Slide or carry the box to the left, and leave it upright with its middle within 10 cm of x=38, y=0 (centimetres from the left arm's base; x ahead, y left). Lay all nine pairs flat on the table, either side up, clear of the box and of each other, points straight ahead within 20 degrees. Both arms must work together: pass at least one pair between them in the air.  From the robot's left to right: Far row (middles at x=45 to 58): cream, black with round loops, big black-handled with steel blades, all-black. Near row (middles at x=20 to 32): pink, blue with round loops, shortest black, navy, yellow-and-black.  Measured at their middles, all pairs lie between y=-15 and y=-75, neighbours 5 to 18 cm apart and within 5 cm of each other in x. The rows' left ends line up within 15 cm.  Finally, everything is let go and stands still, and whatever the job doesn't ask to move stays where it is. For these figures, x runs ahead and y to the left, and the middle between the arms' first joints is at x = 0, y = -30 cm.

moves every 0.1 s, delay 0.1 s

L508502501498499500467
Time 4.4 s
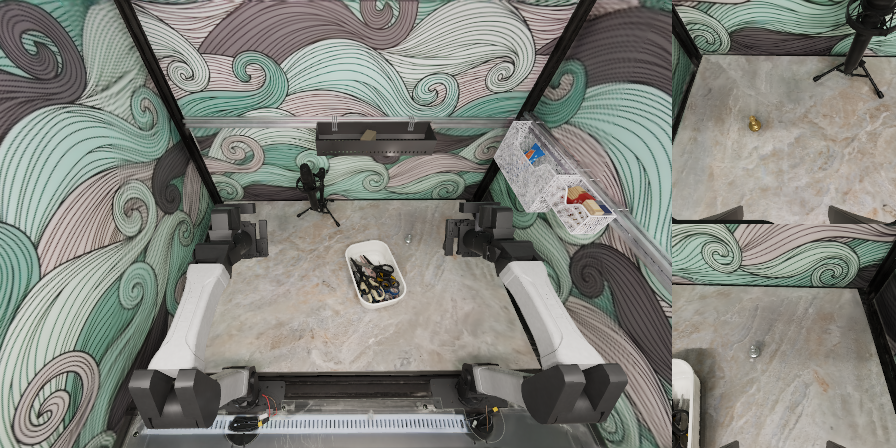C550 R592667370499566575600499502073 L440667367499566575600499502074

L516504502497499499467
L528507504494498498481
L535514505490495497500
L536518506489494497500
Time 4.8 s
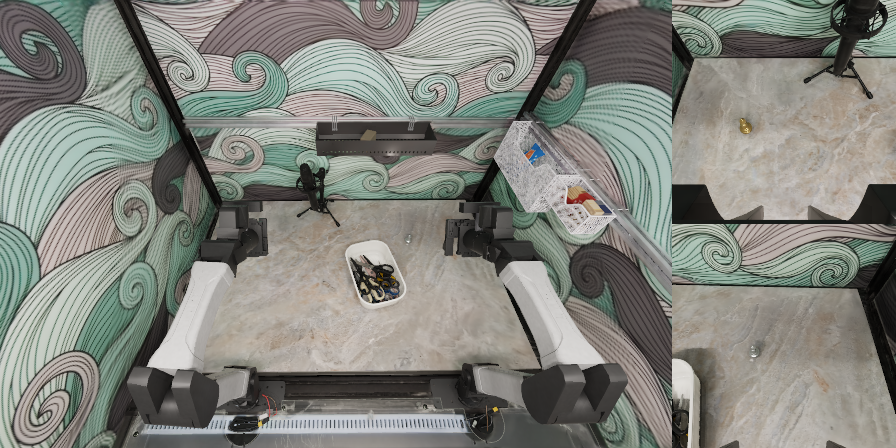C550 R592667370499566575600499502073 L446666368501567575600499500040

L536519506489492497500
L536517506490491497500
L539516507490491497500
L526514506492492498500
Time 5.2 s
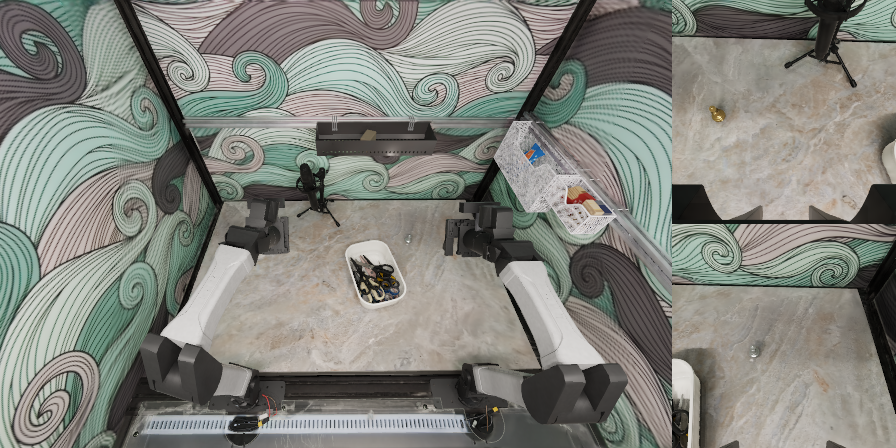C550 R592667370499566575600499502073 L460669369501574567600496502040

L527515506492492498500
L530516505491492498500
L540517507490493498500
L529517505492493498500
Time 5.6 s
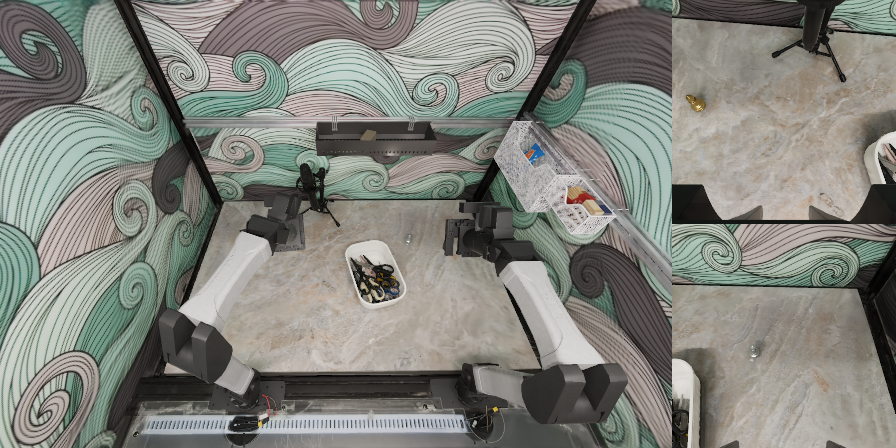C550 R592667370499566575600499502073 L471671371500579562600494507040

L529517505492493498500
L532516504491493498500
L541517507490493498500
L531518505492494499500
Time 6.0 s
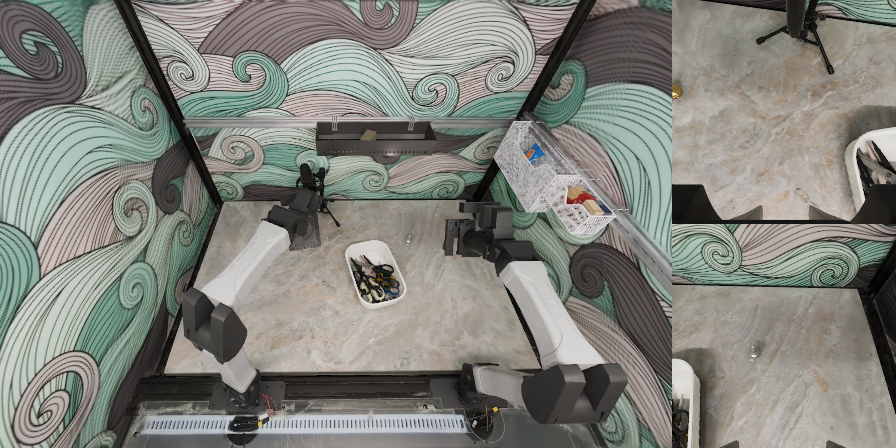C550 R592667370499566575600499502073 L481673373500583555599492511040

L531520505492494499500
L532518504491493499500
L541519506490494498500
L532520504492495498500
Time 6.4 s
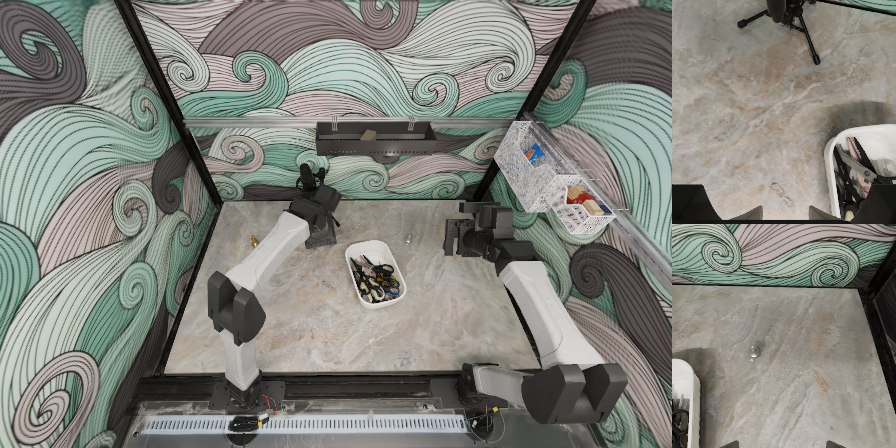C550 R592667370499566575600499502073 L492676375500587549598491515040

L529520503492495498500
L527518501491495499500
L530517502492496498500
L528520501492497498500
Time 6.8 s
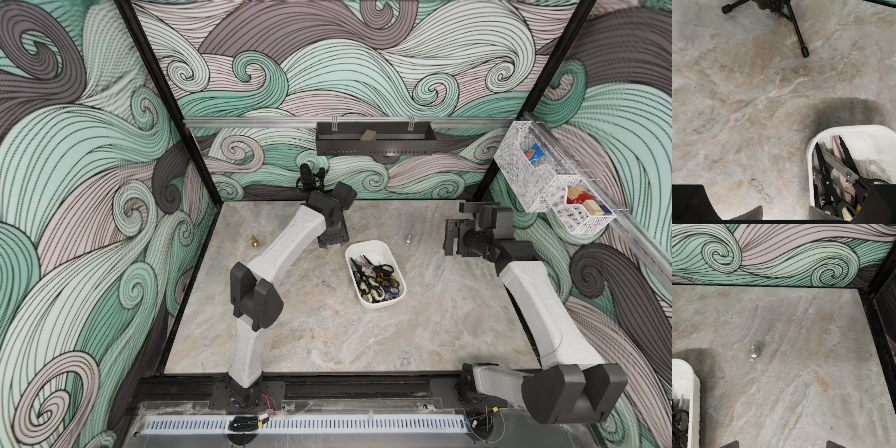C550 R592667370499566575600499502073 L501677377500589545598491519040

L523520499492497499500
L518518499493497499500
L516517498493498499500
L515517497493498499500
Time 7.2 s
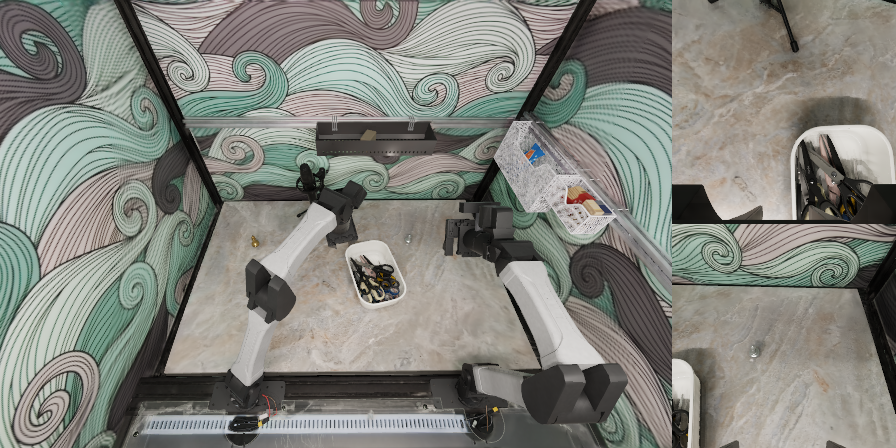C550 R592667370499566575600499502073 L507679378500591542597490522040

L515518497493498500500
L515519497493499500500
L515520497493499500500
L513519497494499500500
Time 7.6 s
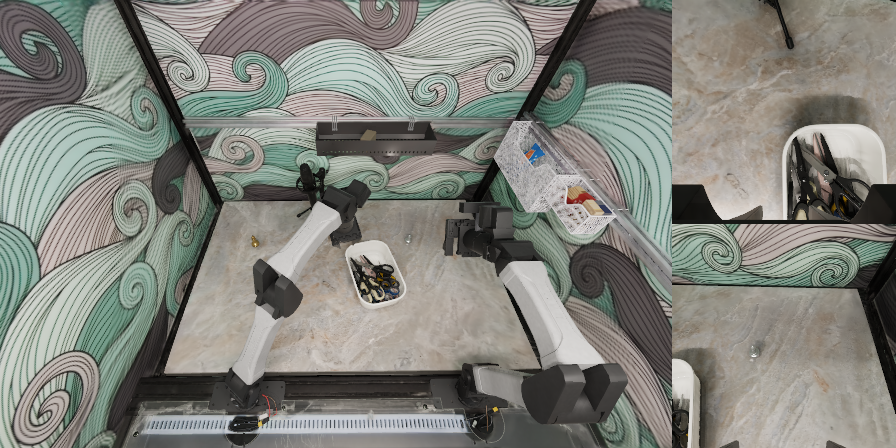C550 R592667370499566575600499502073 L510679378500592540597489523040

L509518496494499500500
L507517495494499501500
L505517495494500501500
L506517496495500501500
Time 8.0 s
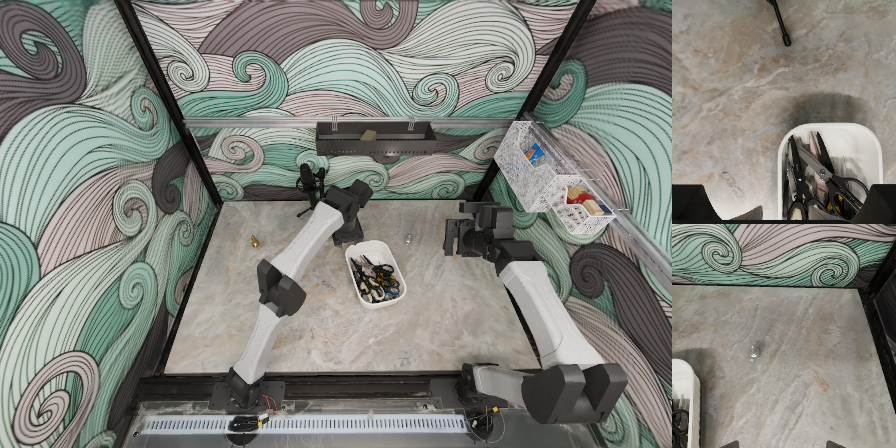C550 R592667370499566575600499502073 L511679378501592539596489524040

L506518496495500501500
L505517497495500501500
L503513497496500501500
L501508498
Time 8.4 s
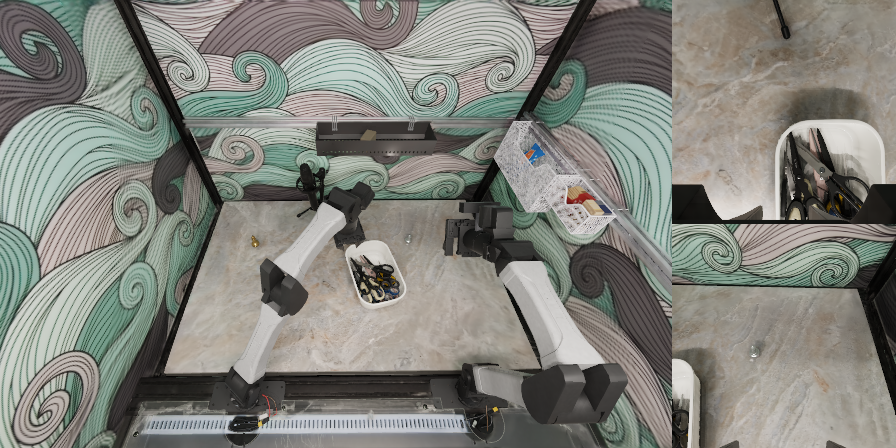C550 R592667370499566575600499502073 L512682378501593537596490524040

L499501499
L499500499
L499500499
L498500499
L499500499
hold
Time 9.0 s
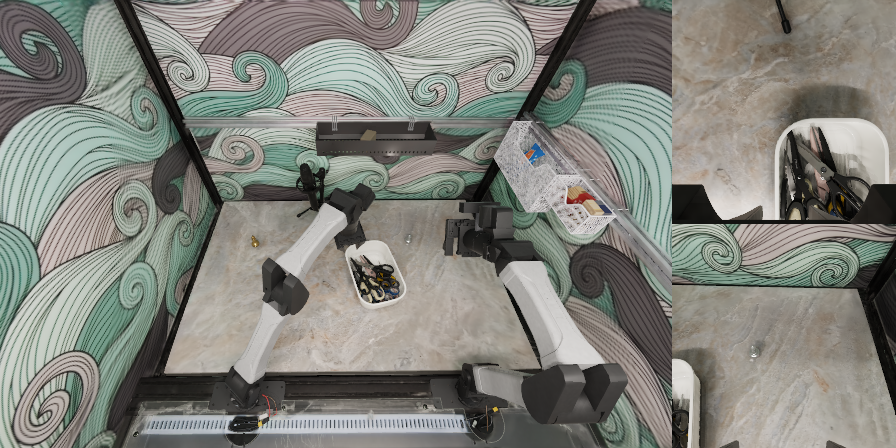C550 R592667370499566575600499502073 L513684378500594535596490525040

L499498500
L499498500
L499498500
L499498500
L498509502499500501493
L497519504498500502493
L496531506496499503500
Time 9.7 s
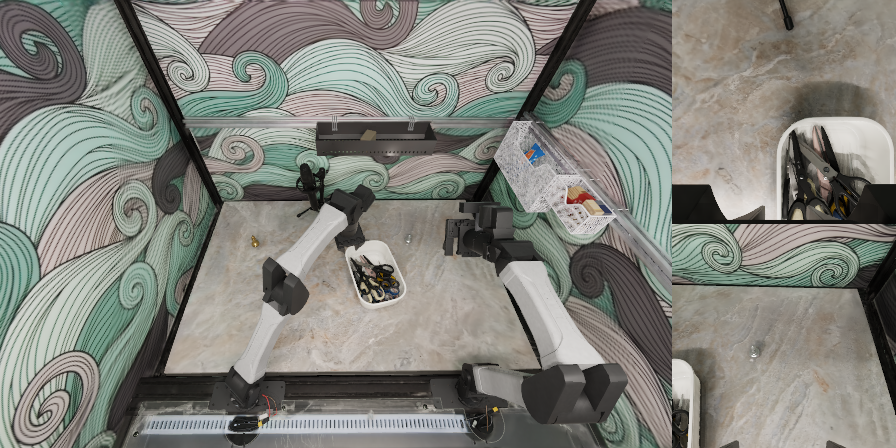C550 R592667370499566575600499502073 L512686378499594534597492525033

L493536508496499504500
L494535509496500504500
L493537508495500504500
L492536508495500504500
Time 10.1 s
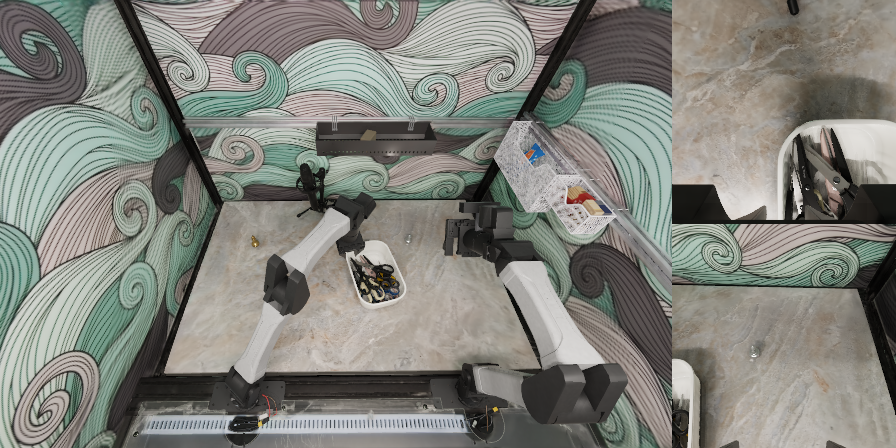C550 R592667370499566575600499502073 L513695378497595530597495525033

L492533507496500504500
L493528506496500503500
L494524505497500503500
L495521505497500502500
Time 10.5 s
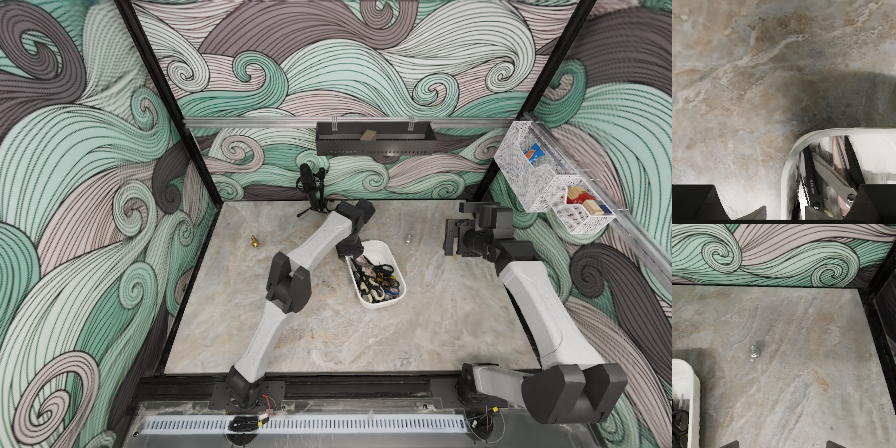C550 R592667370499566575600499502073 L512703379494596527597499525033

L495520505498500502500
L495518505
L494515504
L494512504498500502500
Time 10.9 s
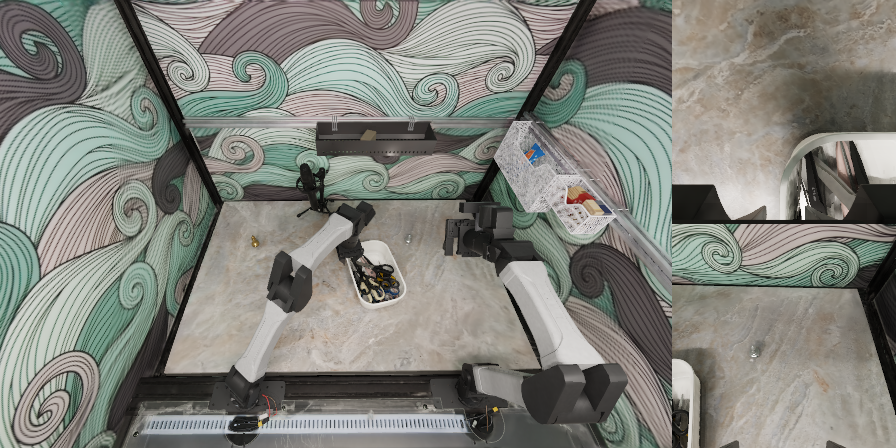C550 R592667370499566575600499502073 L512706379493596526597500525033

L494510505
L495508505
L498506505
L501503504500501500500
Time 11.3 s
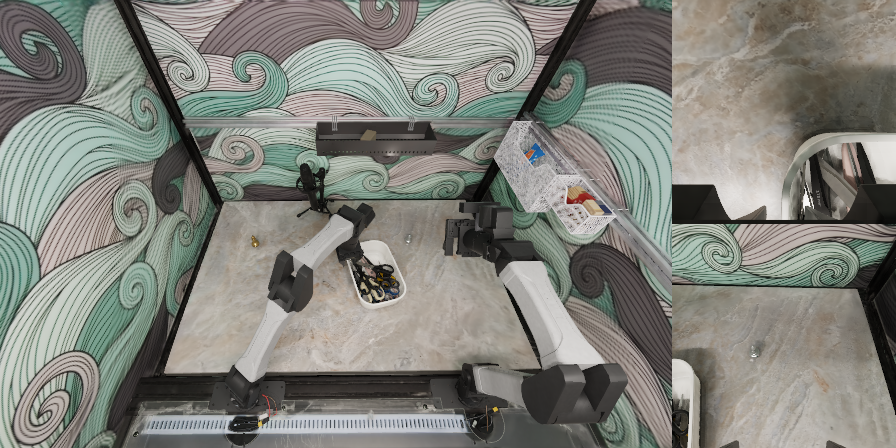C550 R592667370499566575600499502073 L512708379492597524597502525033

L504501502501502499500
L504500502
L504499502
L502500502
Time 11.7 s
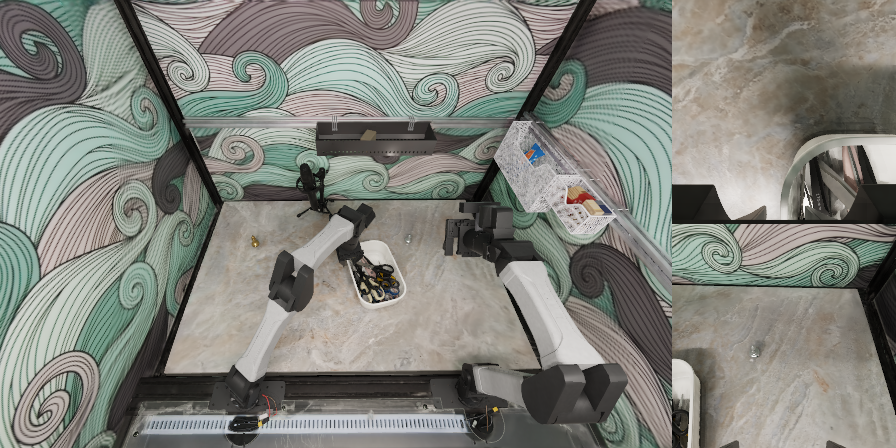C550 R592667370499566575600499502073 L512709379492597524597502525033

L502500502
L502500502
L502500502
L501500502
L501500502
hold
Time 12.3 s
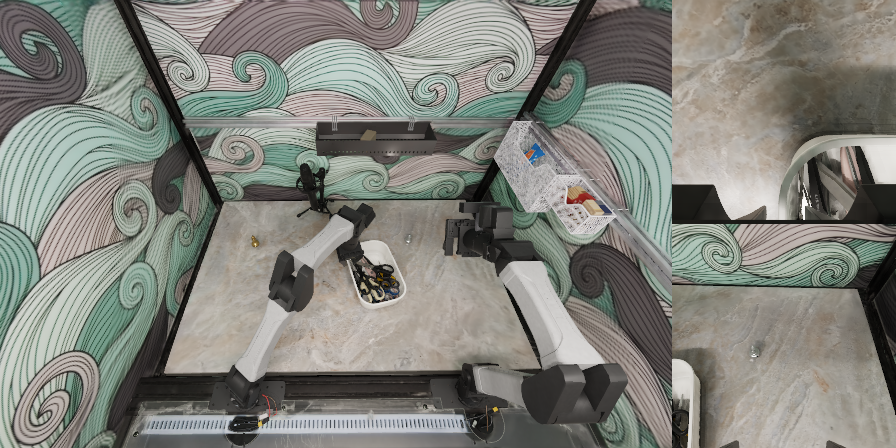C550 R592667370499566575600499502073 L512709379492597524597501524033

hold
L501500501500500500467
L501500501500500500467
L501500501500500500483
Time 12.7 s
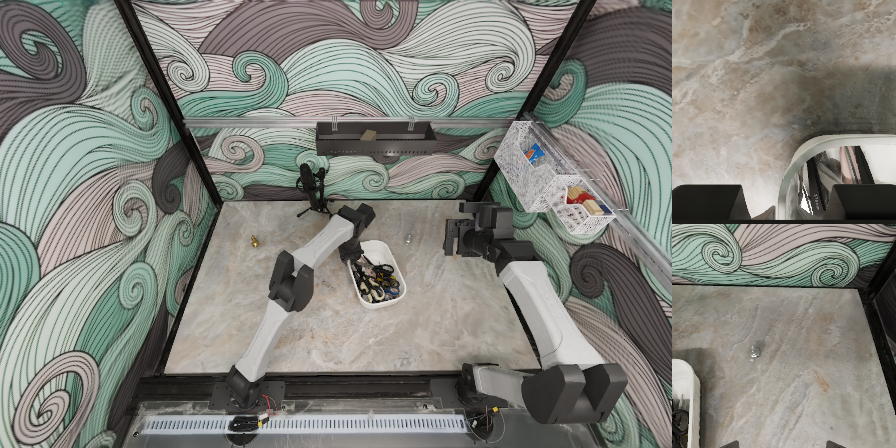C550 R592667370499566575600499502073 L512709379493597525597501524011

hold
hold
hold
L494500497499500501497
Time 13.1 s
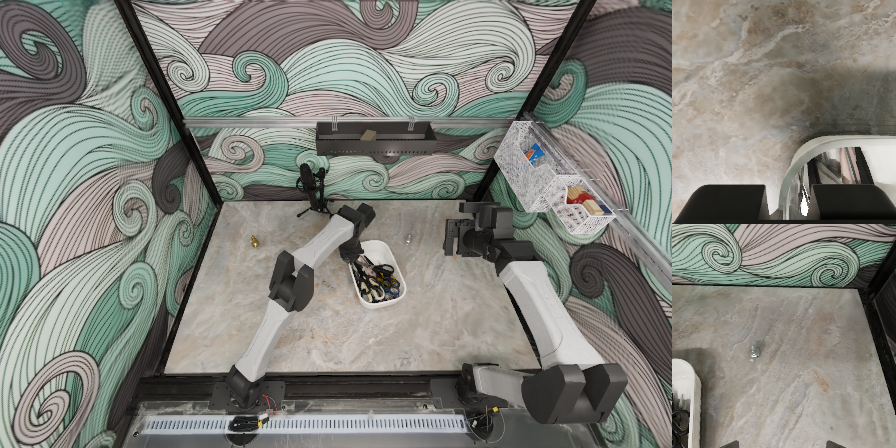C550 R592667370499566575600499502073 L512709380493597525597501524004

L489500495498500502497
L479500492497501503497
L470500489496502503497
L456500488495503504497
L443500489494504506497
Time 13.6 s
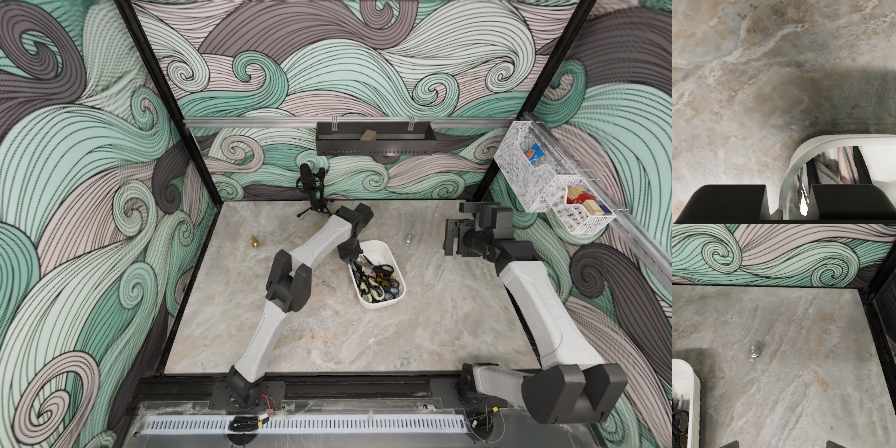C550 R592667370499566575600499502073 L511709379496597525597498524004

L450500492496504507497
L447500496498505507497
L445500497499506506497
L448499498500505506497
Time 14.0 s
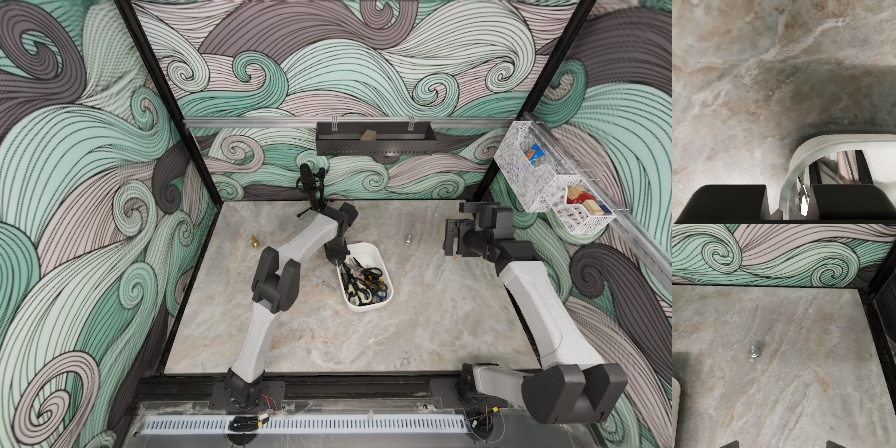C550 R592667370499566575600499502073 L501709377498598520598498521003

L441499500500505507497
L438499501501505507498
L445499500502505507498
L442499500502504508498
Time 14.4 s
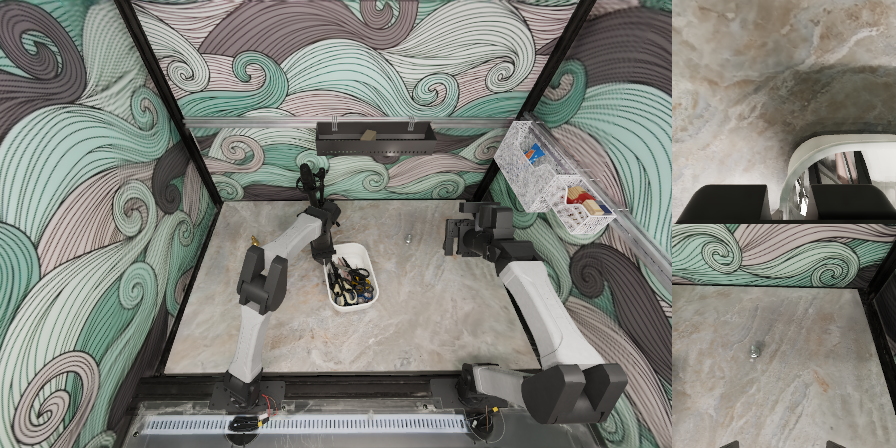C550 R592667370499566575600499502073 L489709378500598520598496518003

L441498500502505507498
L446498499502504507498
L441498499502504508498
L440498499502505508498
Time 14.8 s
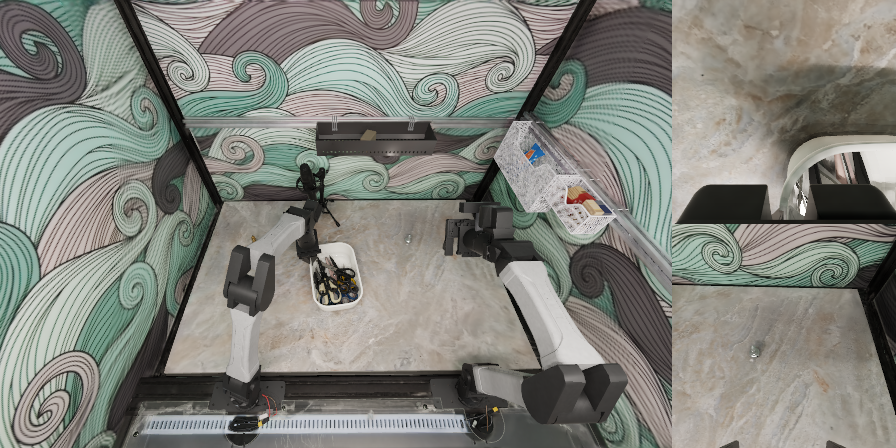C550 R592667370499566575600499502073 L478709380502598521599495515003

L446498498502505508498
L443497498502505508498
L441498498502505508498
L446497497502505507498
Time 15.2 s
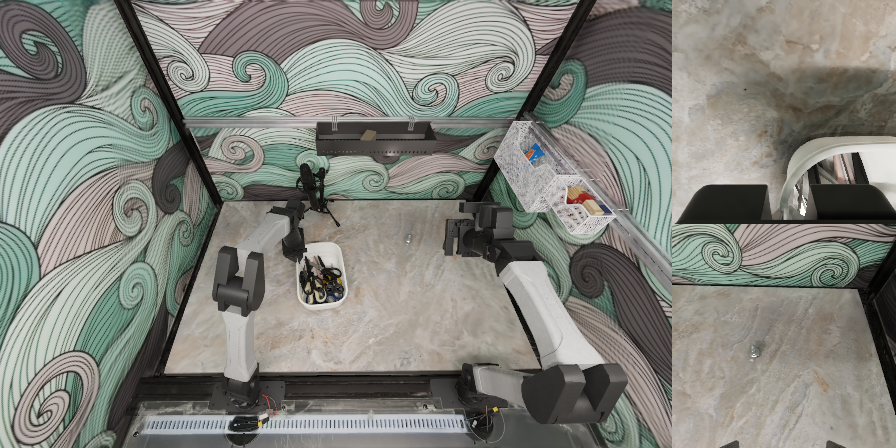C550 R592667370499566575600499502073 L466709381503597522599494512003

L443497497502505508498
L441497497502505508498
L447497496502505508498
L444497496502505508498
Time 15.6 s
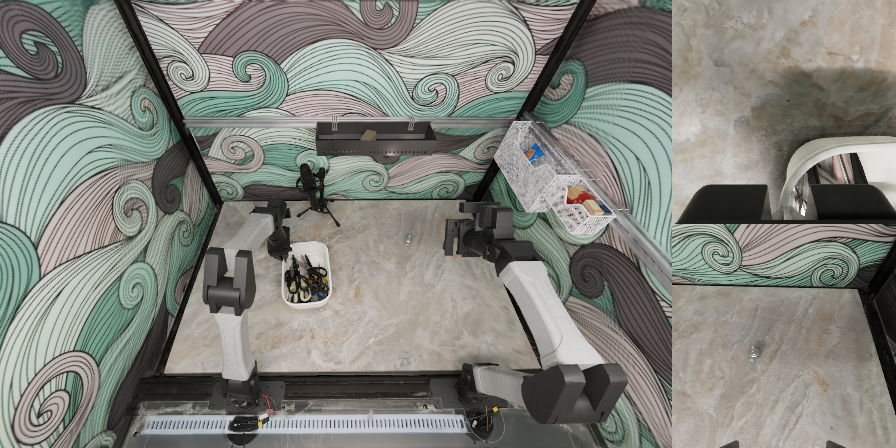C550 R592667370499566575600499502073 L453710382505597523599493509003

L442496496502505508498
L447496496502505508498
L444496496502505508498
L444496497502505508498
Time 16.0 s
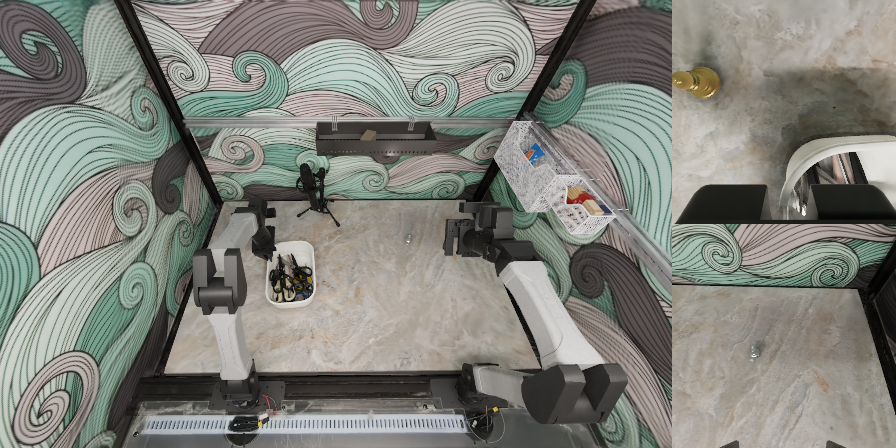C550 R592667370499566575600499502073 L440710383505597524600493507003

L448496497502505508498
L451496497501505508498
L462496498501505507497
L470496498500505507497
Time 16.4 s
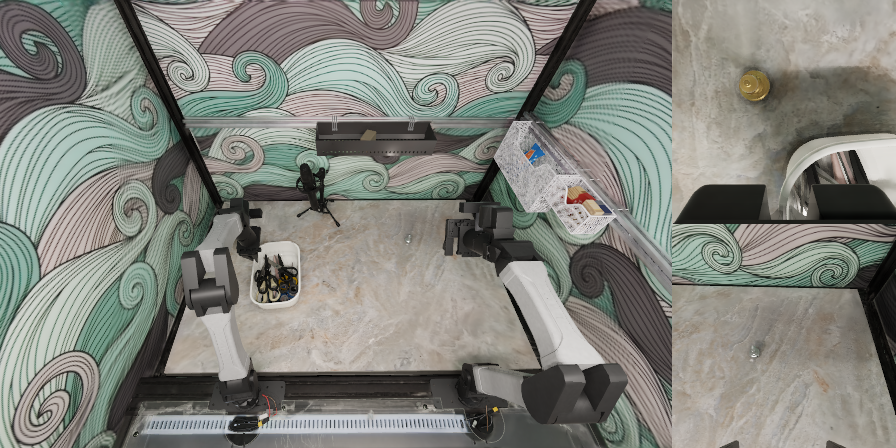C550 R592667370499566575600499502073 L428709382505597525600494505004

L478496499500504506497
L484496499500503506497
L486496499501502506497
L486496499501502506497
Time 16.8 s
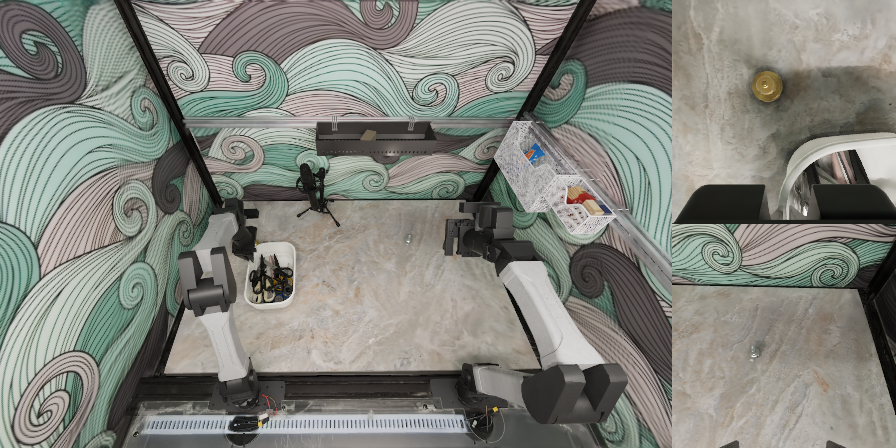C550 R592667370499566575600499502073 L425709382505597525600494502004

L486496499500501506525
L486496499501501506525
L487497499501500505520
L495497499
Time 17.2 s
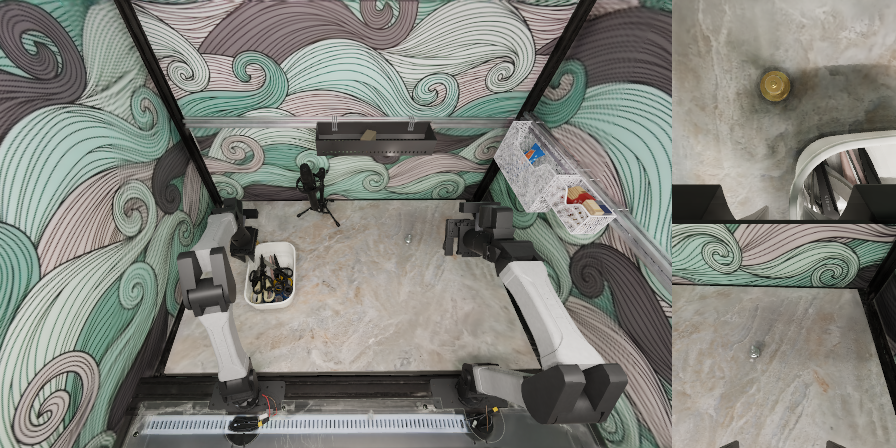C550 R592667370499566575600499502073 L422709382502597524600498500030

L499497500
L499497500
L499497500
L500497500
L499493503502499501500
L498489506503499501500
L497477509505499502500
L496466513507499502500
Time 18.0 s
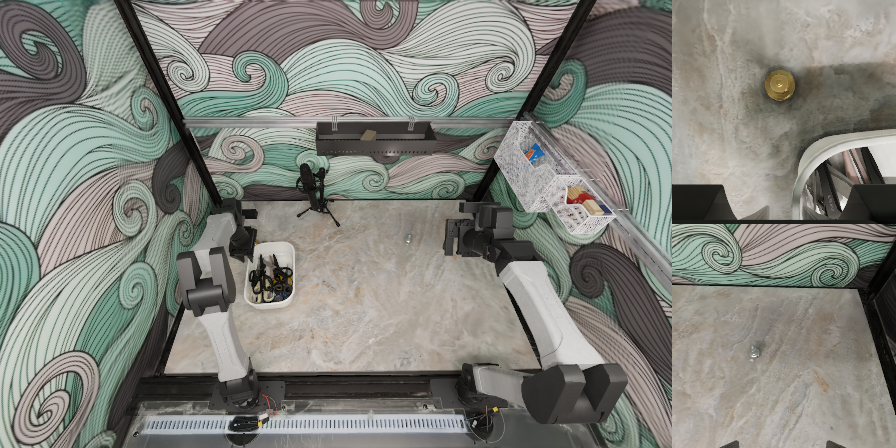C550 R592667370499566575600499502073 L422709382501597524600499500028

L497461498505498501500
L500461479502498499500
L501467465500497498500
L503476460499497497500
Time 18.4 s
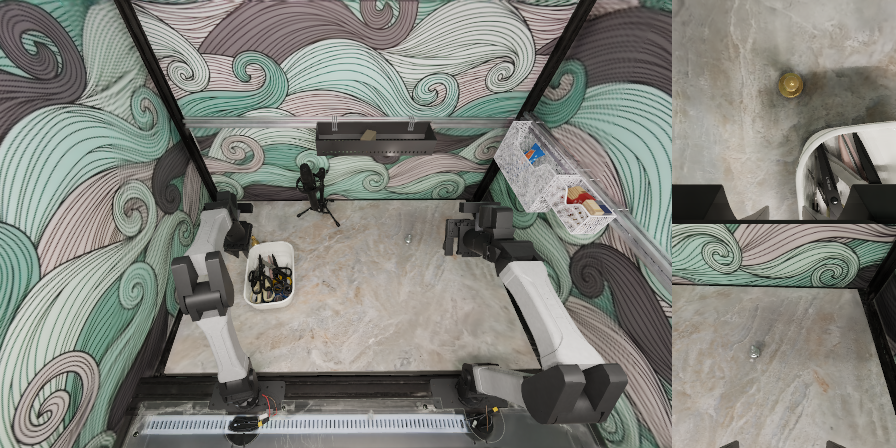C550 R592667370499566575600499502073 L419699380497596527600502502029

L505488457497497497500
L506495461496497496500
L506496467497498496500
L507496473498498496500
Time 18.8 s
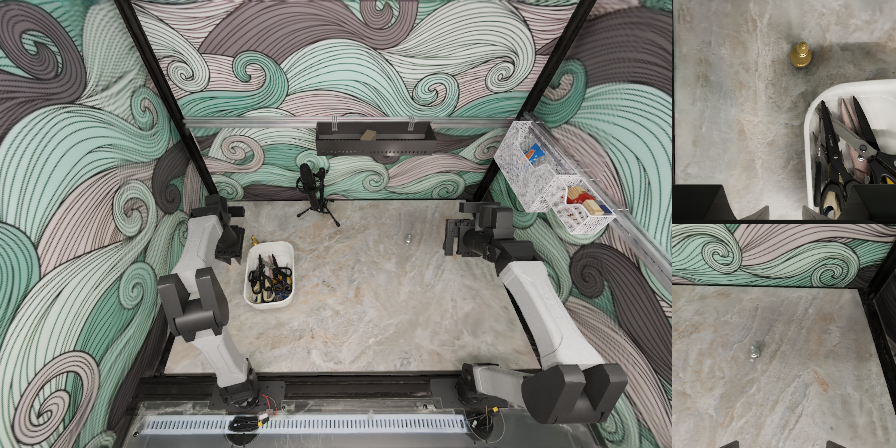C550 R592667370499566575600499502073 L418692369495596527600503506029

L507496477498498496500
L508497480498499496500
L508500484498499496500
L508501486497499496500
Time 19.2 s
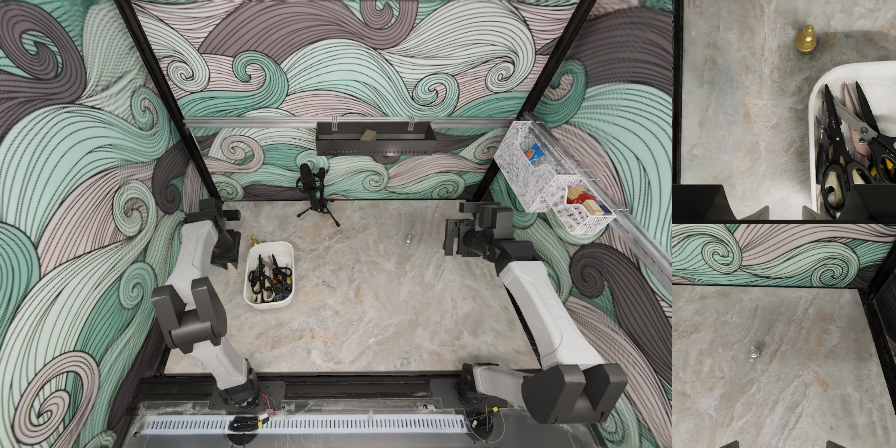C550 R592667370499566575600499502073 L418690363495596528600503508029

L508502486497500496500
L508502485497499496500
L508500484498499496500
L508500485498499496500
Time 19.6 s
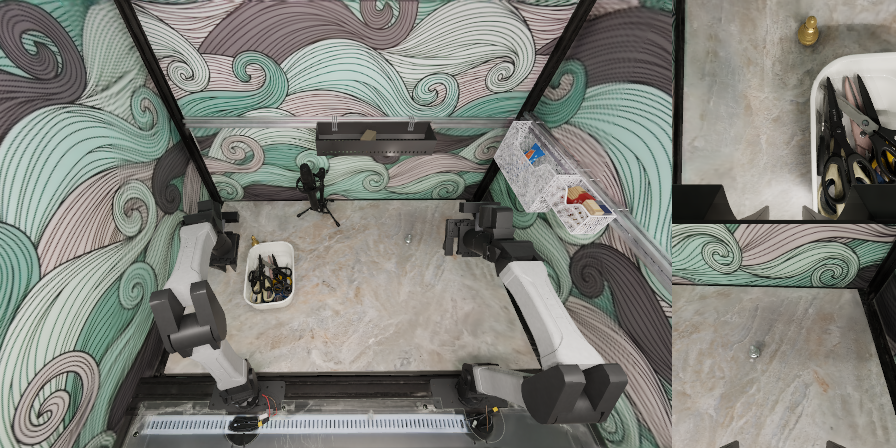C550 R592667370499566575600499502073 L417689361495596527600503509029

L508501488498500496500
L509503490497500496500
L509504492497500496500
L509504492497500496500
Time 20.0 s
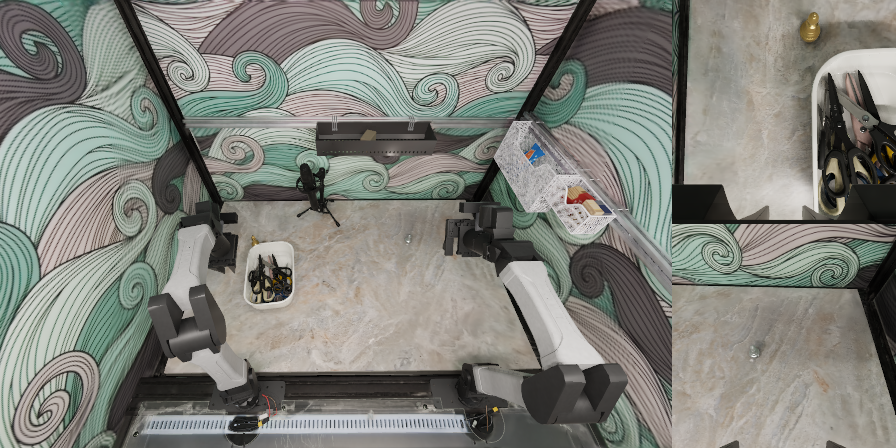C550 R592667370499566575600499502073 L417688359494596527599503509029

L509504493497500496500
L509504493498500496500
L508503495499500496500
L507501497499500497500
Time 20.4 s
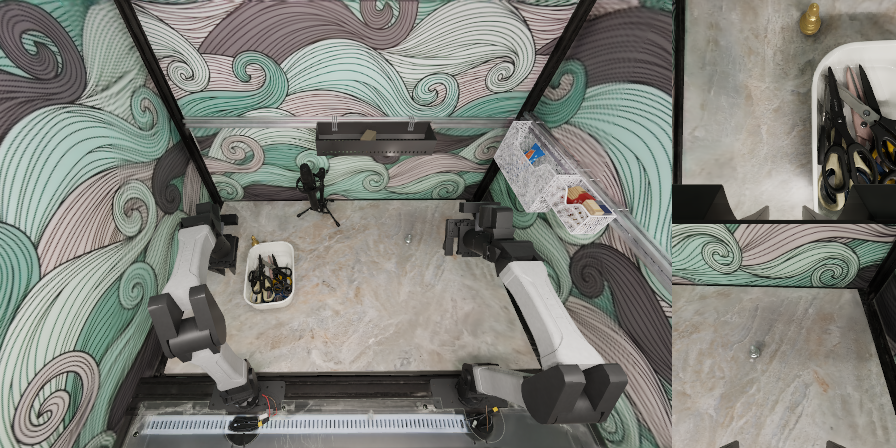C550 R592667370499566575600499502073 L418689357495597525599503510029

L506500500500500497500
L505499501
L503499502
L502499501
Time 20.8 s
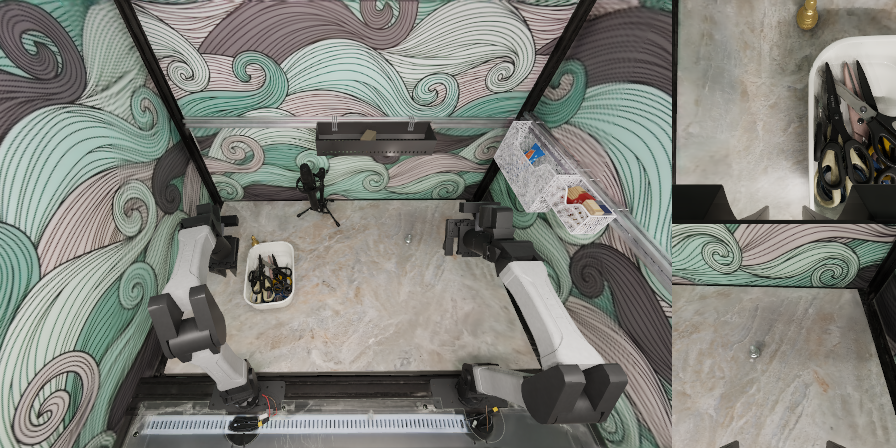C550 R592667370499566575600499502073 L419690357497597524599501510029

hold
hold
hold
L505499499501499500520
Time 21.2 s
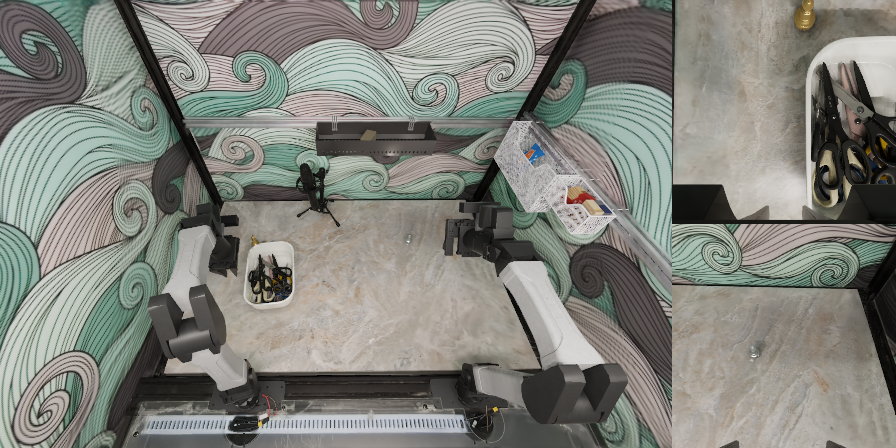C550 R592667370499566575600499502073 L419690357497597524600500510029

L511499498502498501520
L524500494503494501509
L533501493504492501500
L528502493503491502500
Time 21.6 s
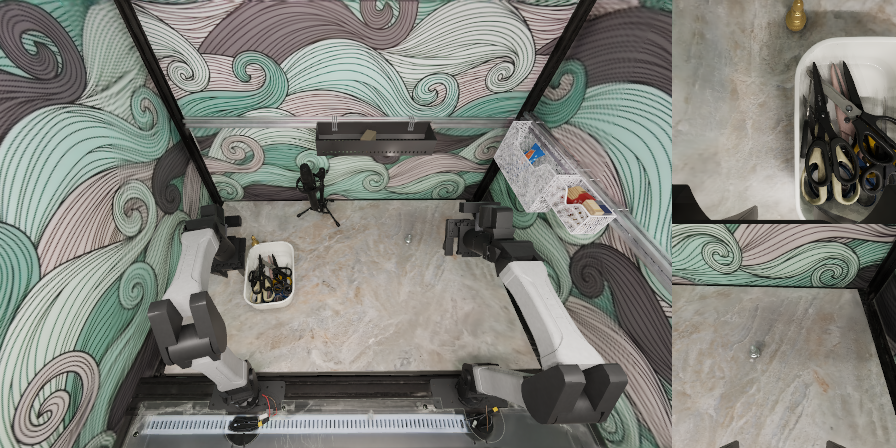C550 R592667370499566575600499502073 L425689356498596527599499512048

L521503494502490502500
L516504496501490503500
L515504496501491503500
L512503497501492503500
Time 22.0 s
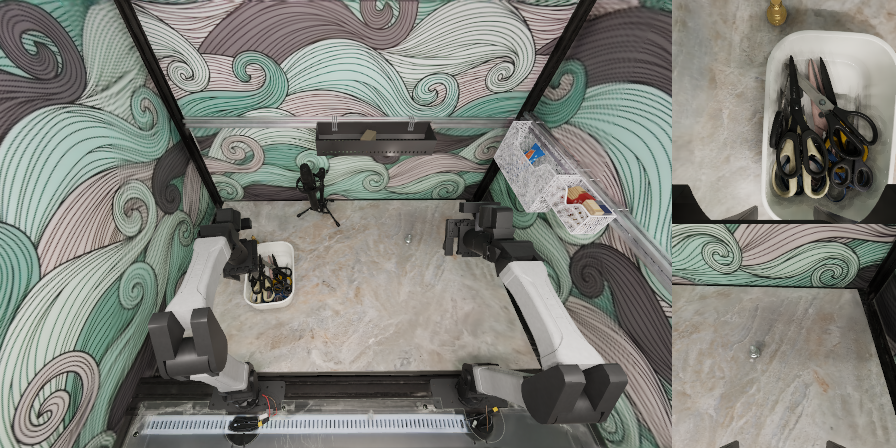C550 R592667370499566575600499502073 L434688354497595530598498518048

L508503498502492503500
L505503499501494503500
L504504499501495504500
L504504499500495504500
